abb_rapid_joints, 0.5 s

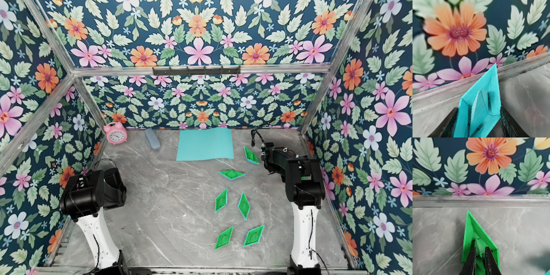R joints 4 133 91 -52 57 95, 419 -421 42, 1 -84 -55, -100 -2 0, 10. L joints 16 122 42 49 -46 -24, 375 538 32, 37 86 -35, 92 -40 0, 49. Camera -85 -24 910, 65 4 -76, 2 -100 -3
T_ROB_R: MoveAbsJ [4.0,132.6,91.3,-52.1,57.0,94.7], vmax, fine, tool0;
T_ROB_R: g_MoveTo 9.9;
T_ROB_L: MoveAbsJ [15.5,121.9,42.0,49.3,-46.3,-23.8], vmax, fine, tool0;
T_ROB_L: g_MoveTo 49.1;

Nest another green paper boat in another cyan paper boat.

T_ROB_R: MoveAbsJ [6.2,125.0,90.3,-54.3,57.0,89.4], vmax, fine, tool0;
T_ROB_R: g_MoveTo 8.3;
T_ROB_L: MoveAbsJ [12.4,113.6,33.1,54.5,-37.8,-17.2], vmax, fine, tool0;
T_ROB_L: g_MoveTo 47.3;
